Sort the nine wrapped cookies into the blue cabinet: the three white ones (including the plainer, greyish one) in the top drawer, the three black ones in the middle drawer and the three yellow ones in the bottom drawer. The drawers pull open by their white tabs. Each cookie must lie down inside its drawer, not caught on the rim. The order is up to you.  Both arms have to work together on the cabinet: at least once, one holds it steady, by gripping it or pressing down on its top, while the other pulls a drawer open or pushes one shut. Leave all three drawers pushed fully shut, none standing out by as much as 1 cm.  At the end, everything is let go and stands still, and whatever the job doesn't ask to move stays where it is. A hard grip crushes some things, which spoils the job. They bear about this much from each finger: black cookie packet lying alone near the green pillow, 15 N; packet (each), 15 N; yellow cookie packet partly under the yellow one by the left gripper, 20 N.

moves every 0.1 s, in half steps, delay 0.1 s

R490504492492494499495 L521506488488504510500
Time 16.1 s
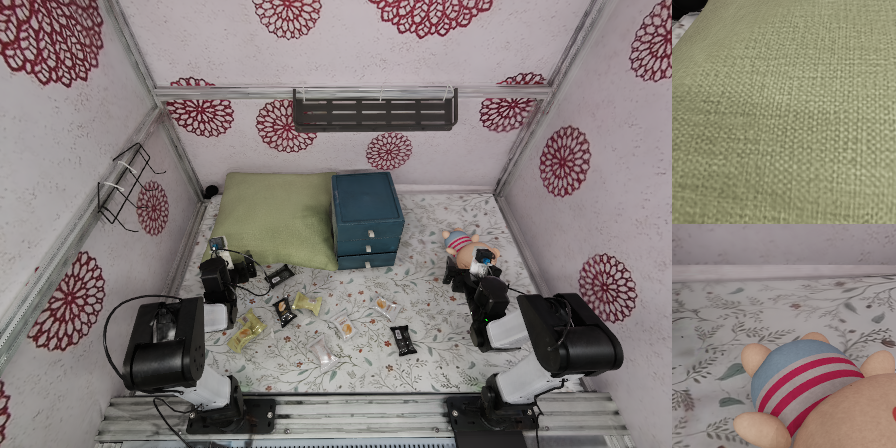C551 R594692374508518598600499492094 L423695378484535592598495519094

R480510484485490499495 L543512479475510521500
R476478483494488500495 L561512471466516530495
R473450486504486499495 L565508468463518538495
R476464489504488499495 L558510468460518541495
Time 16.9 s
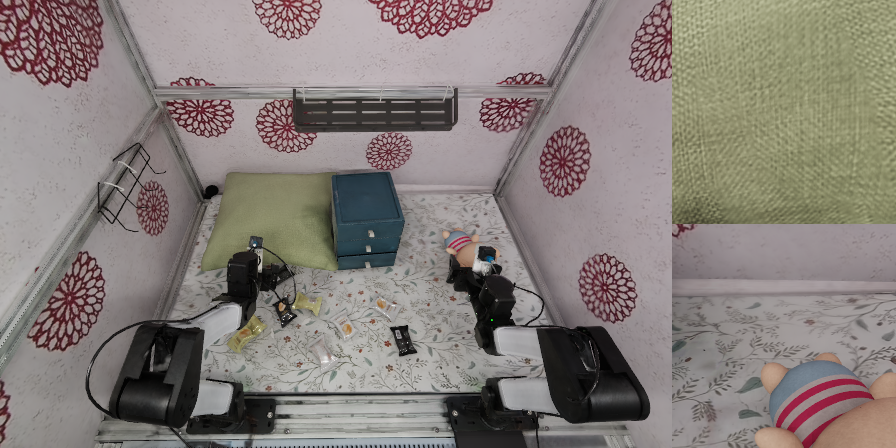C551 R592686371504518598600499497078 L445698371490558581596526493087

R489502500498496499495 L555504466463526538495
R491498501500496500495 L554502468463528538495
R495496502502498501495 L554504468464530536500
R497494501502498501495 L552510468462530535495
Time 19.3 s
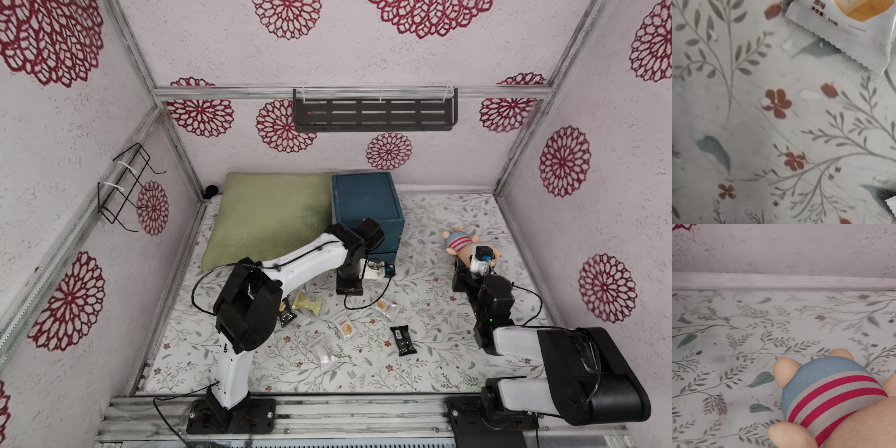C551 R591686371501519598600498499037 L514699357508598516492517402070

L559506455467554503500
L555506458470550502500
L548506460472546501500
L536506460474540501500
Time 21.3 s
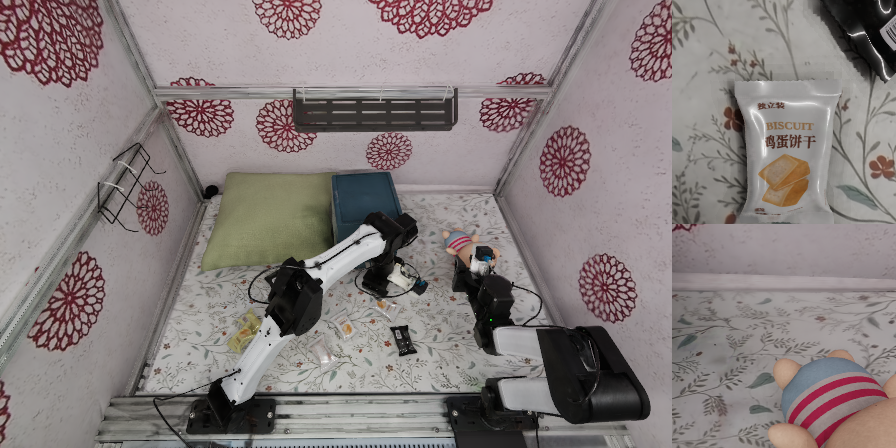C551 R591686372501519598600498499037 L534700351513599491446499416070

L497500497
hold
hold
hold
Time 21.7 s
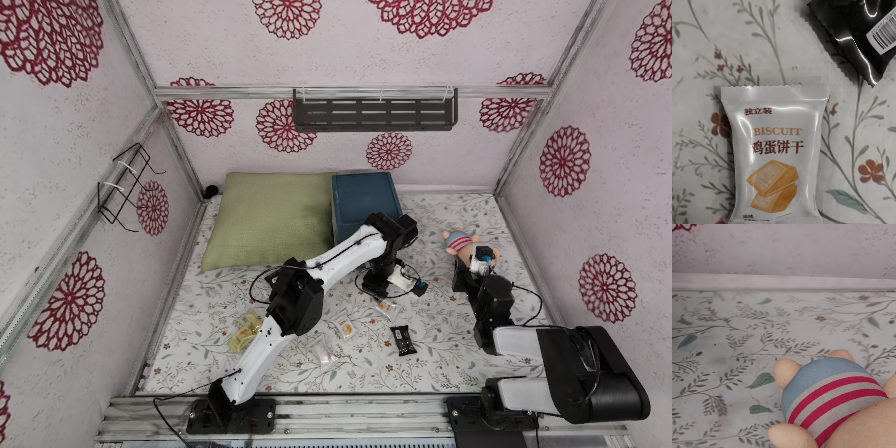C551 R591686372501519598600498499037 L534700351513599490446498416070

L509518505503500497500
L522536510506500494500
L525554507507500492500
L531556507507500492500
L527558508507500492495
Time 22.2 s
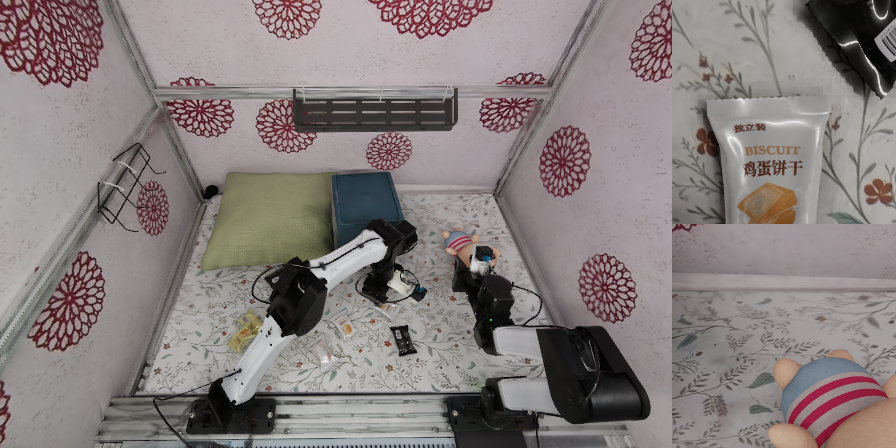C551 R591686372501519598600498499037 L535708349512599489445497416070

L526552509507500492495
L518556509504498495500
L514554507504498495500
L509550503501496498500
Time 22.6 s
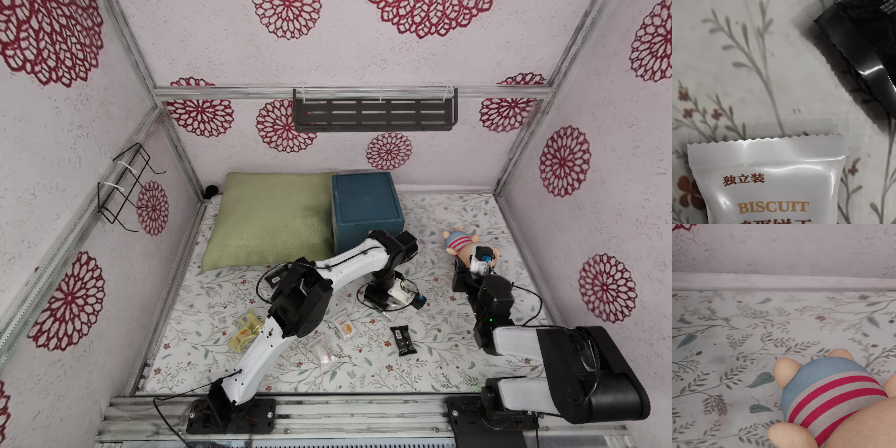C551 R591686371501519598600498499037 L536716349513599490444499417065

L503546499
L506530500500496500495
L506520502501498498495
L511508506503498497495
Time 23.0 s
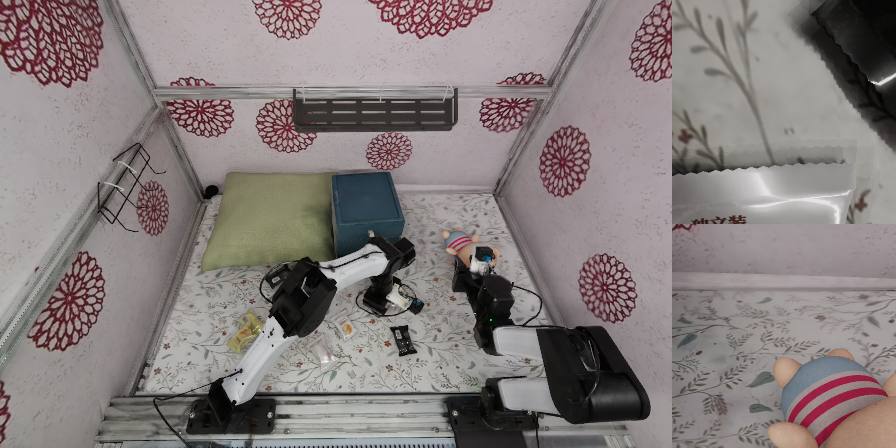C551 R591686371501519598600498499037 L535720348512599489445497417061

L509506505503498497495
L507506505503498499495
L507506505503498499495
L505506504501498498495
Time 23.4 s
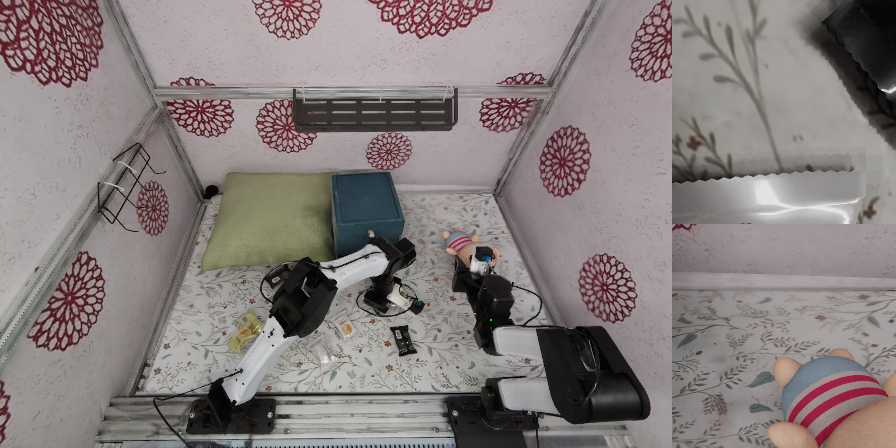C551 R591686371501519598600498499037 L536720349513599489445498417054

L503506503500498500495
L499506502
L500504500
hold
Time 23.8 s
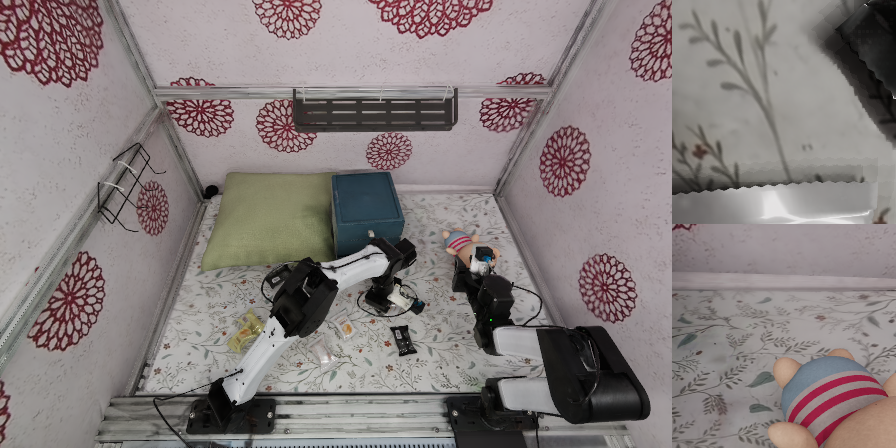C551 R591686371501519598600498499037 L537721349513599489445498416049

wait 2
L500500500500500500495
L500500500500500500495
L499500502500500500495
L500500500500500500495
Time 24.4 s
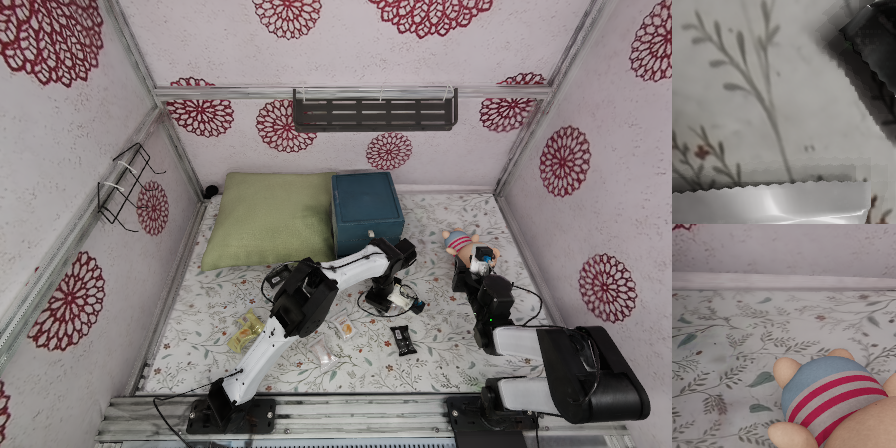C551 R591686371501519598600498499037 L537721349513599490445498416044

L500500500500500500495
L500500500500500500495
L500500500500500500508
hold
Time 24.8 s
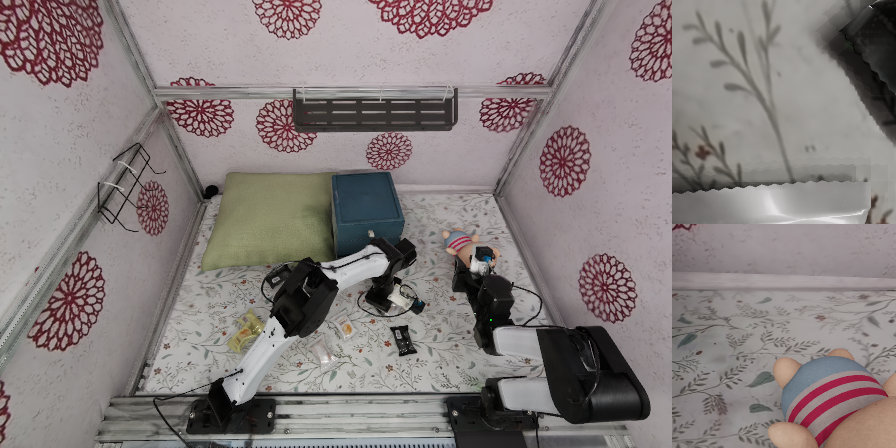C551 R591686371501519598600498499037 L537721349513599490445499416043

L492480497499500502500
L486460493496500505500
L483434500499496502500
L486412510502494494500
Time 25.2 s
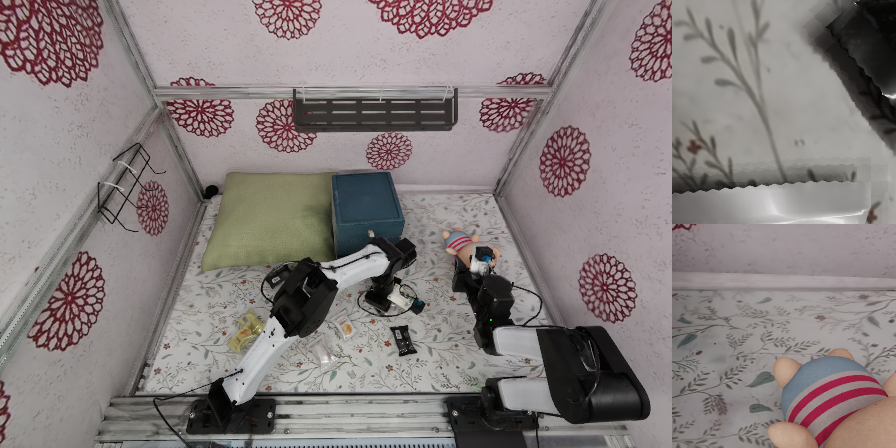C551 R591686371501519598600498499037 L536719349512599489445497416043

L479402516507490488500
L473384527511486481500
R488514493484504496500 L464370534516480474500
R474526484469510493500 L458374534515476471500
